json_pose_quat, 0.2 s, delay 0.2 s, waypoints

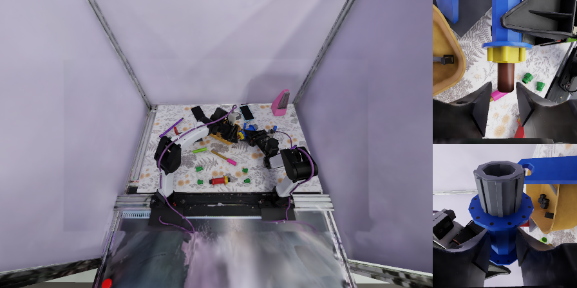R 374 -149 161, 87 49 -2, -2 -1 -100, 34. L 328 -79 158, 12 -75 -65, -74 -50 45, 39. Camera -174 11 958, 51 2 -86, 1 -100 -2
{"right": {"position": [0.374, -0.149, 0.161], "rotation": [0.603, -0.618, 0.360, -0.354], "gripper": 0.034}, "left": {"position": [0.328, -0.079, 0.158], "rotation": [0.357, 0.839, -0.348, 0.219], "gripper": 0.039}}

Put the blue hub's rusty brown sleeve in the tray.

{"right": {"rotation": [0.599, -0.621, 0.361, -0.355], "gripper": 0.000}, "left": {"position": [0.331, -0.083, 0.162], "rotation": [0.363, 0.831, -0.355, 0.227]}}
